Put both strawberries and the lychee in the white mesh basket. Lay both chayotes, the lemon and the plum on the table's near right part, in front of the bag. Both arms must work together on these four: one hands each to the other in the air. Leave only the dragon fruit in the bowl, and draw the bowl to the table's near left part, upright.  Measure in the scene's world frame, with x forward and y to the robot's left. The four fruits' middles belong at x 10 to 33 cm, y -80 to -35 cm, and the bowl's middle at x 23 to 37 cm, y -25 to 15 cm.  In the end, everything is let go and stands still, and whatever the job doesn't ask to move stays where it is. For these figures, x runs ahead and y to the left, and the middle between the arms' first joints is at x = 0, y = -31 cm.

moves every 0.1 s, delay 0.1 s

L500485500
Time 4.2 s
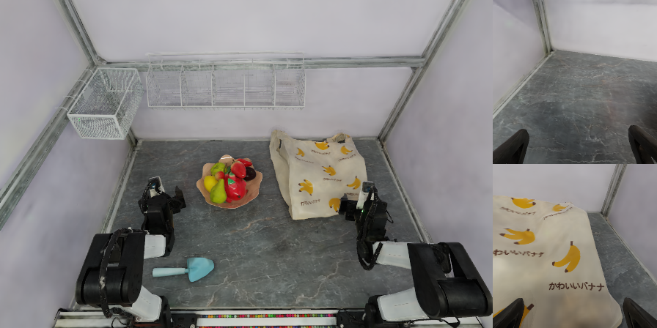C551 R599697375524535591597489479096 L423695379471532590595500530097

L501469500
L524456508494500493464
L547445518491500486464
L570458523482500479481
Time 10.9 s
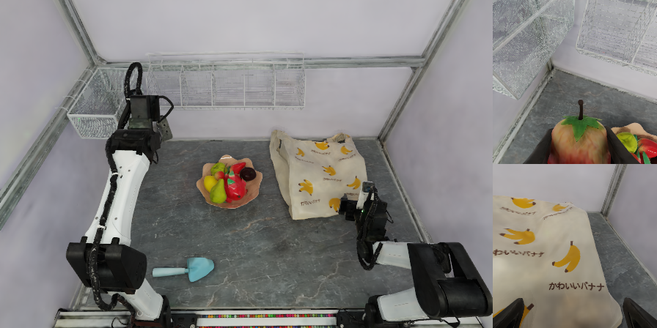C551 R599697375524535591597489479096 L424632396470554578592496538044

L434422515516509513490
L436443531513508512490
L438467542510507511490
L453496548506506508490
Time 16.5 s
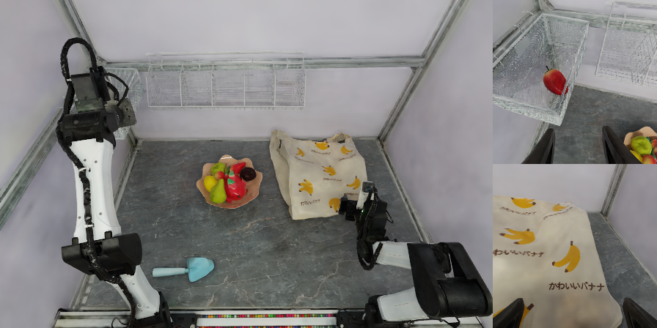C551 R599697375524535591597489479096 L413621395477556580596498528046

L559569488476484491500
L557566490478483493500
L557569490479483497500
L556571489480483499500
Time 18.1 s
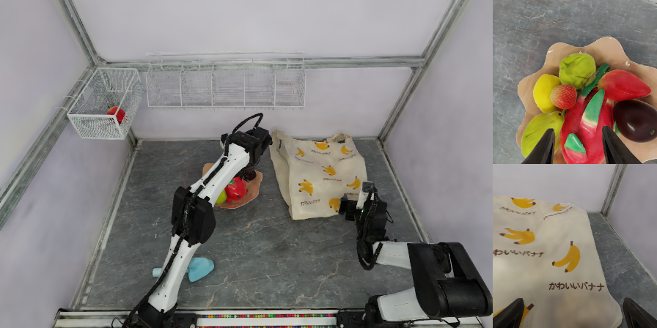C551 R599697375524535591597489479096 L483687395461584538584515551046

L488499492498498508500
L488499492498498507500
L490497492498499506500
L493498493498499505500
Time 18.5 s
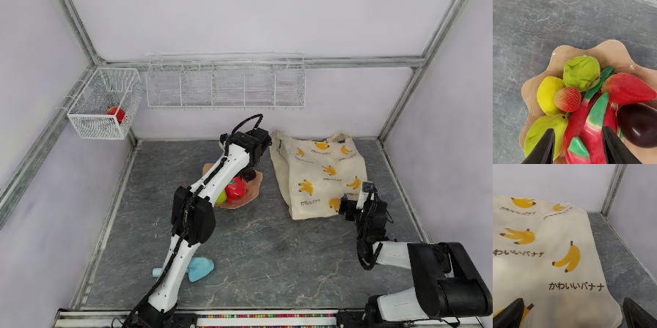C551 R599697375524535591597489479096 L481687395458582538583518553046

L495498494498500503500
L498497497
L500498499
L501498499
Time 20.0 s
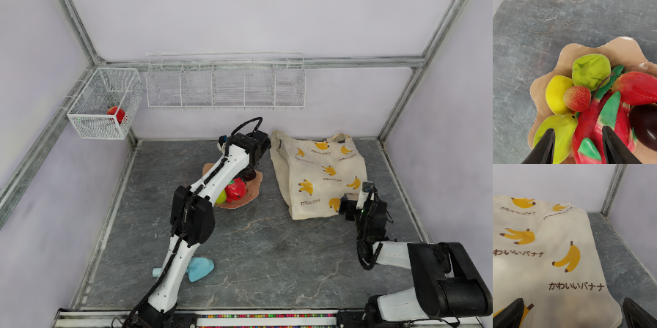C551 R599697375524535591597489479096 L478689393454581536582523553046

L483527529509500496500
L488522532509500496500
L492518526506501498500
L499512517504502498500
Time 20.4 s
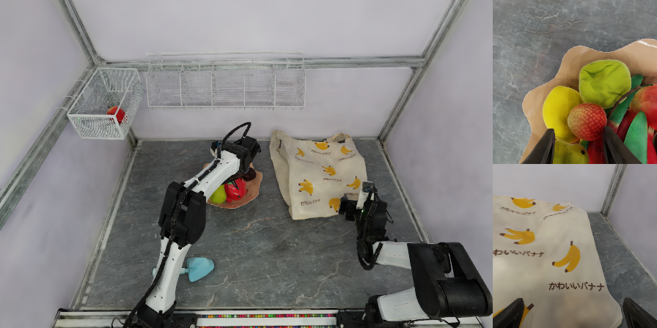C551 R599697375524535591597489479096 L472697397455580539582519555046

L501509511
L500509506
L499508505
L499508504
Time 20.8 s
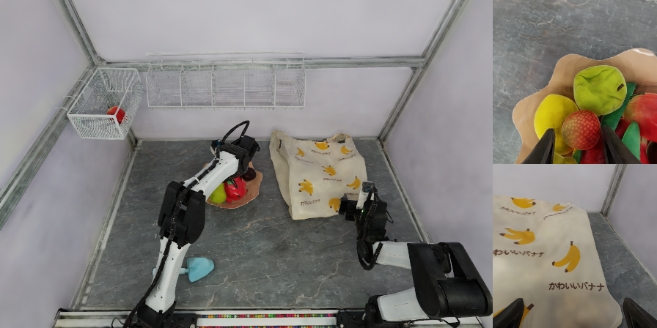C551 R599697375524535591597489479096 L472698399457580543583516554046

L498508503
L499508502
L500508501
L501507500499500500460
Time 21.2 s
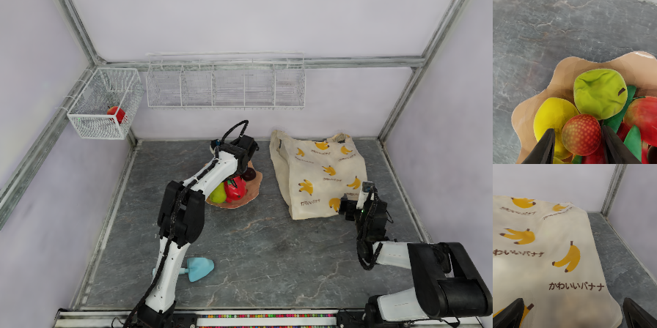C551 R599697375524535591597489479096 L472698400457579543583515554046

L501507500499500500460
L500507499498500501467
L500506499498500501468
L500491499498500501468
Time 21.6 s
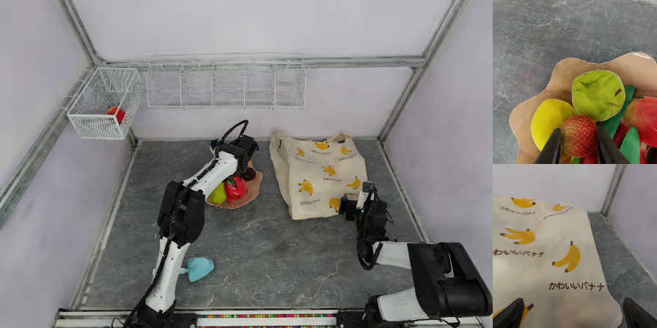C551 R599697375524535591597489479096 L472698401457579543583515554033

L500475499
L495453499501501500490
L489436497503501500490
L471427492506504501490
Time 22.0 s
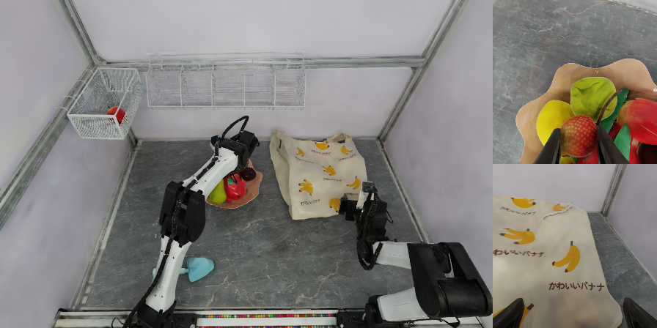C551 R599697375524535591597489479096 L472693402457579543583516554033

L456415489510506501490
L445404487514507501490
L445397491519509500490
L449401495521510500490
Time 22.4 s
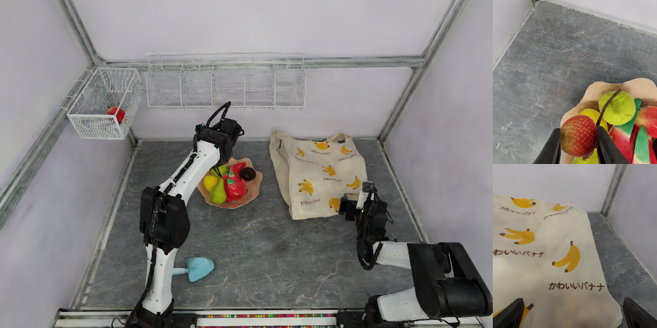C551 R599697375524535591597489479096 L458674398457577548585515551033

L453410495520512501490
L454414496519512502490
L454414496519513502490
L453413497519513502490
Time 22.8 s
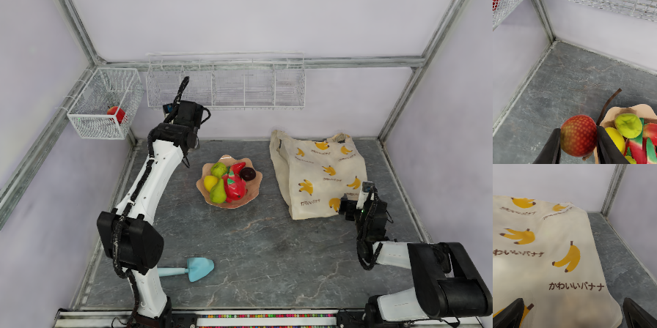C551 R599697375524535591597489479096 L440650396461568562588508547033

L453409497521514502490
L449409503522514503490
L445412506523514505490
L440422513522514508490
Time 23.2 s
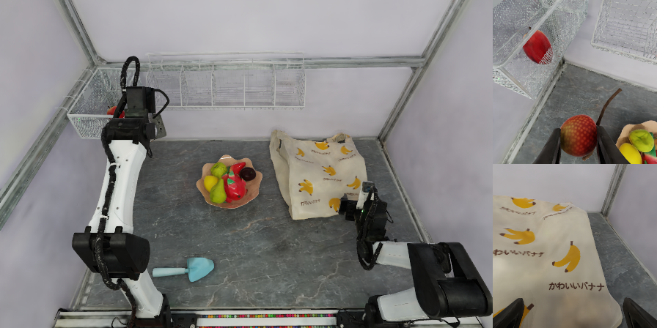C551 R599697375524535591597489479096 L419632396465561571591503542033

L438434521521514510490
L442454540520512511490
L447469554519509511490
L467486551513508507490
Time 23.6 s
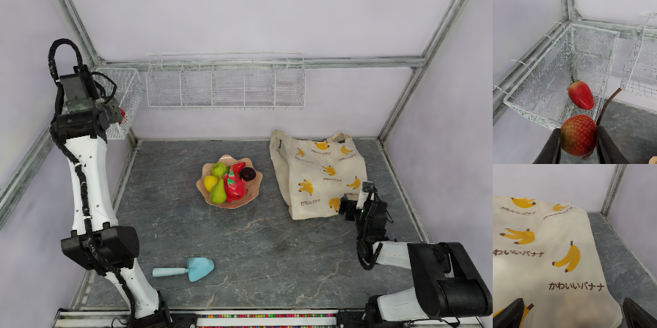C551 R599697375524535591597489479096 L394619401464547581592503539033

L481492541509506505490
L496490522506505503490
L502487508504504502490
L504488500503503500490
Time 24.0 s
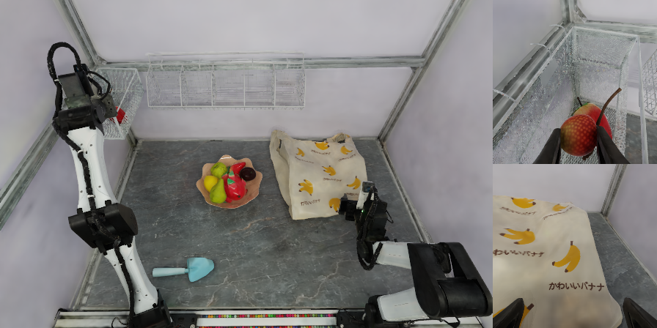C551 R599697375524535591597489479096 L386626414467546582593505535033

L504492499502502500490
L503492500
L503492500
L503492500
L503492500
L503492500
L503491500
L502492500
L502492500
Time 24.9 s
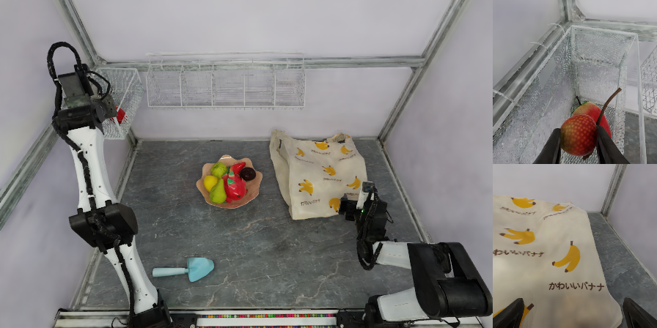C551 R599697375524535591597489479096 L386626414467547582594505534033

L502492500
L501492500
L501492499
L500492499
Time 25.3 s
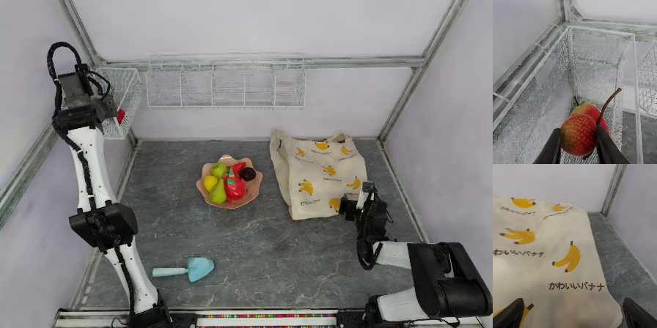C551 R599697375524535591597489479096 L387626414469547583594504533033

L499493499
L499493499
L499493499
L499493499
L500493499
L500493499
L499493499
L500494499
L500495499
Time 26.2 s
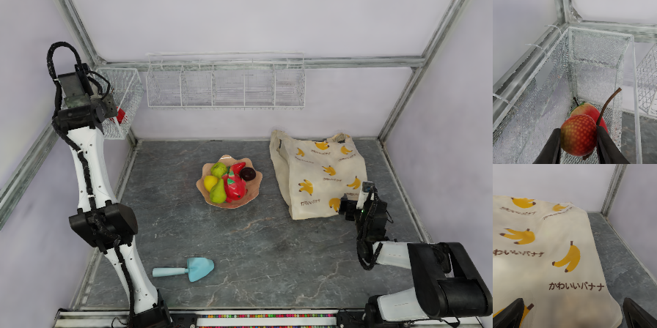C551 R599697375524535591597489479096 L387626414469546583594504533033

L500495499
L500495499
L500496498
L500496498
L500497499
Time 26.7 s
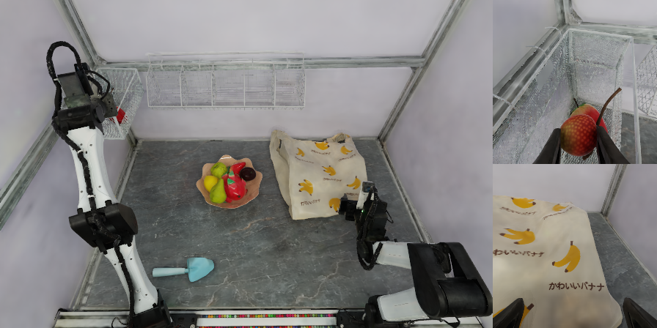C551 R599697375524535591597489479096 L387625415469546583594504533033

L500497499
L500498499
hold
L500503500
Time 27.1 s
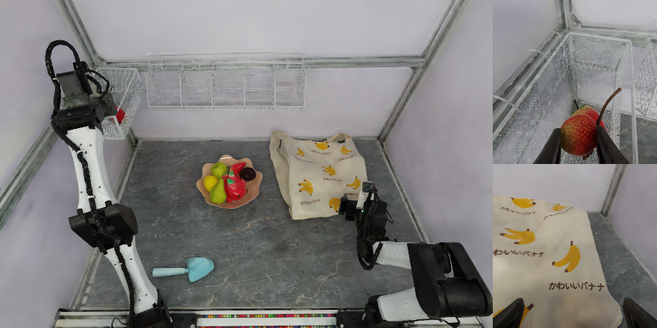C551 R599697375524535591597489479096 L387624414469544584594504533033

L500503500
L500503500
L500503500
L500503500
L500503500
L500503500499500500516
L500502500499500500516
L500502500499500499514
hold
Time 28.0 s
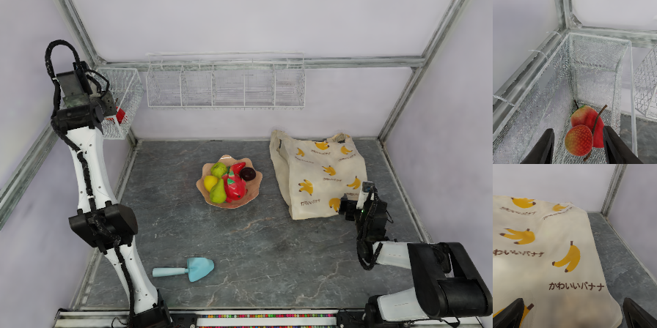C551 R599697375524535591597489479096 L387623414469544584594504533047

L502487494503500501500
L504475490506500502500
L516470469503501500500
L527466450500501499500
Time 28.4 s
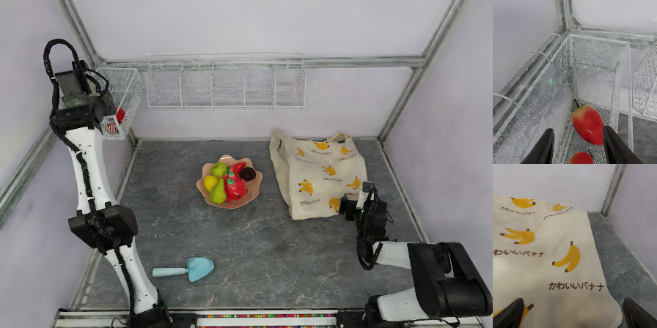C551 R599697375524535591597489479096 L388621412468543584594504533047

L546489443492505494523
L561515446485509489523
L567553463478516486512
L570581480472522483500
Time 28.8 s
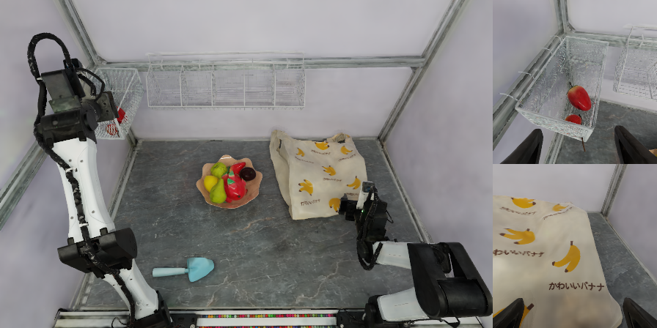C551 R599697375524535591597489479096 L399612394473546584595502530070

L567596489469525483500
L567595491469527483500
L570587486472528484500
L572579483475528484500
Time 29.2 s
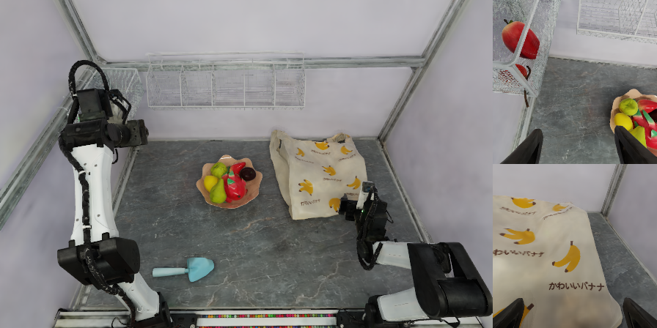C551 R599697375524535591597489479096 L418637389499571570599492510070

L573577481477526485500
L572574479478525485500
L571573479479523486500
L570571481481521486500
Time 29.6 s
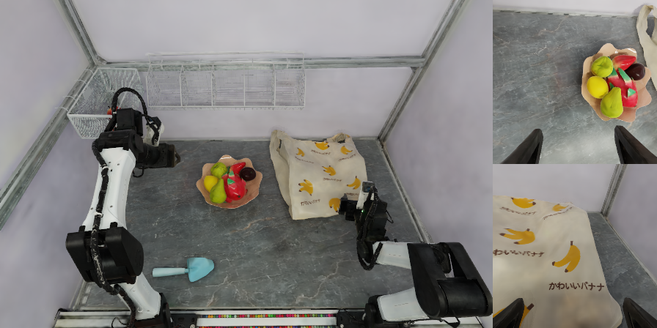C551 R599697375524535591597489479096 L439661383524584548597478490070

L567571484481519486500
L564574487481518486500
L549565494483514489500
L536555497486510491500
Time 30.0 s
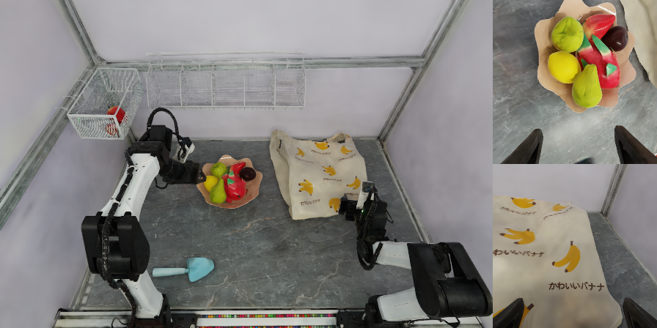C551 R599697375524535591597489479096 L457679379541587528591465477070

L522535498491506493500
L515522496493504495500
L511517494494503496500
L510517492493503497500
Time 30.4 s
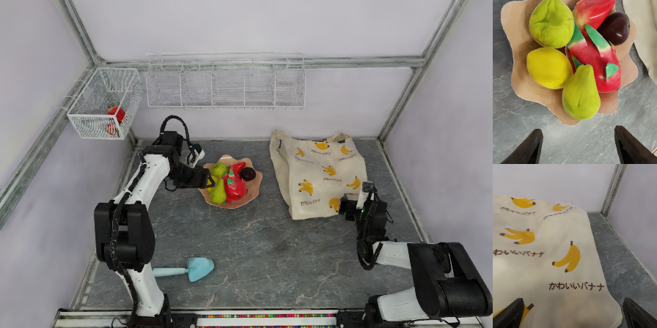C551 R599697375524535591597489479096 L462687380545586523588461475070

L510517491492503497500
L510518490492503497500
L508517491492503498500
L505513492494502498500
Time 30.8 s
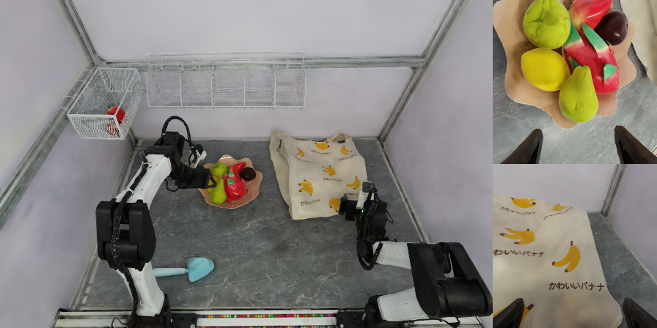C551 R599697375524535591597489479096 L464688380547586521587459474070

L502506494496501499500
L500501495
L500499497
L499499499
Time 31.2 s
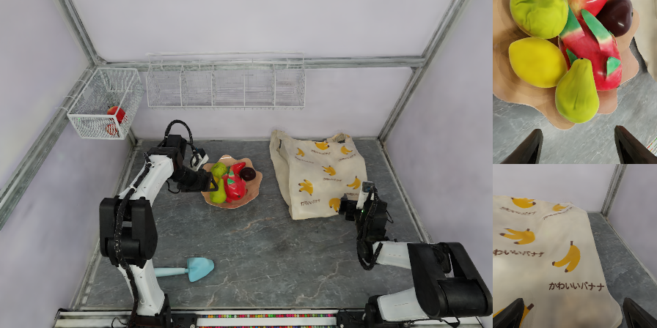C551 R599697375524535591597489479096 L465691378548586516586456475070

hold
hold
hold
hold
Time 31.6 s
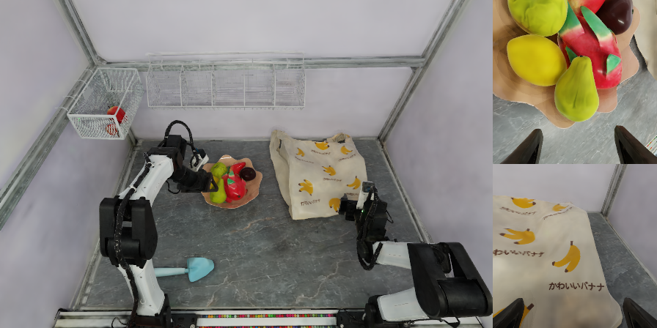C551 R599697375524535591597489479096 L465691378548586516586456475070

R496488494 L505509503
R491476489 L512519505
R477458479501497506495 L518531508
R466448471501494512495 L523538511
R451457466500486525500 L518534513
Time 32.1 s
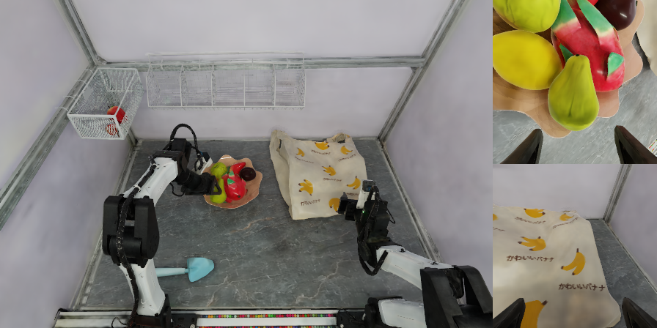C551 R594687371519532593598492483093 L469696377549586514586456474070

R440473463497480535500 L512525514503497501500
R430492462493474541500 L505512514504497501500
R421496461491470544500 L501505512504497501500
R418493461490469545500 L499504509503497502500
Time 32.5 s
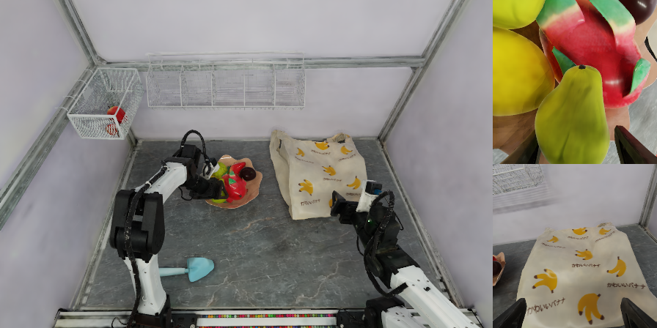C551 R575672361490526596597524504092 L473703379550586514585455474070

R418491459489469544500 L499504507502497502500
R419494459485470541500 L499505506501497502500
R419494459484471539500 L499505504501498502500
R423490464484473536500 L498505503
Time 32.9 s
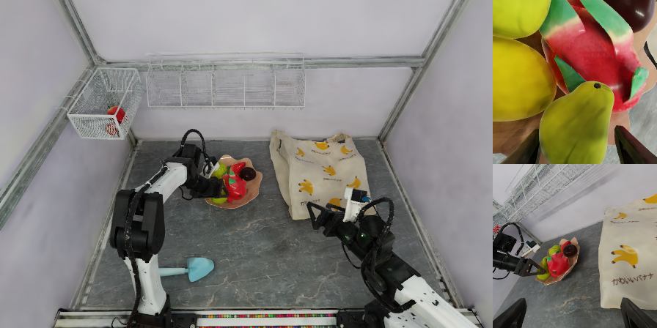C551 R549668348449521583573561530092 L473703380549586516586455474070

R426488469485475534500 L498504502
R444489487489482527500 L499503502500499501460
R459487501493488521500 L500501501500499500460
R479484506498494515500 L500500500500500500460
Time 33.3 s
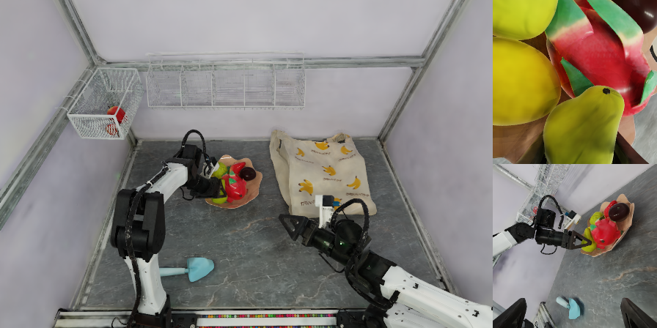C551 R527671340425519563547583530092 L473705381548586516587457475052

R490476503503497512500 L500499500500500500460
R496471501505498510500 L500485495500500500460
R497476501505499507500 L501472490500500500460
R498480501504499506500 L507452482496496498490
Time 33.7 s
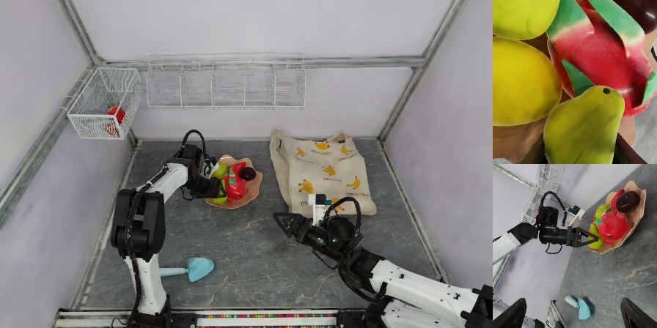C551 R523671341422516561540587528092 L473705380548586516587457476051

R498481501504500505500 L512432477493491496490
R499484501504500504500 L526414472486480491490
R499488501503500502500 L537408467479470486490
R500494500 L547421459470462483490
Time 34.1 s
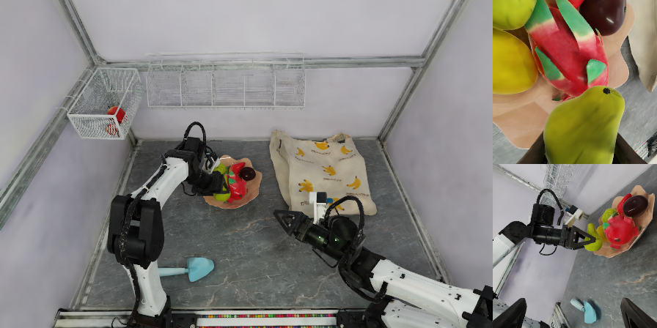C551 R523667341421511561536588531092 L478690376549586514587453489051

L552436452463457481490
R500502500 L555457450458456482490
R500504500 L556468452457455483490
R500504500 L546475462463461485490
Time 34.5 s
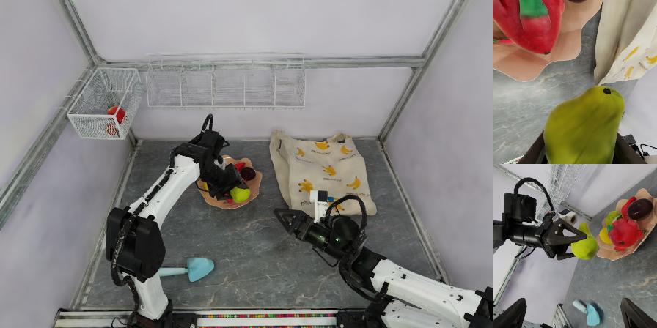C551 R523665341421509561535588532092 L495676364556583507576446536051

R500504500 L536479470470467487490
R500504500 L519481483481477490490
R500503500 L508481493491486492490
R500503500 L502480497497492493490
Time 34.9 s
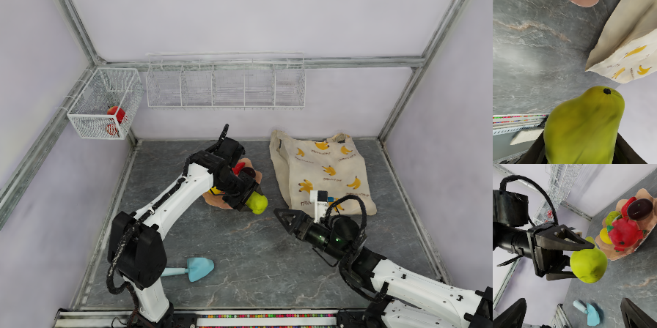C551 R523665341421509561535588532092 L507675355560580500557457570051

R500503500 L501480496500496494490
R500503500 L500481495501498495490
R500503500 L500481495501500495490
R500503500 L500484496501500496490
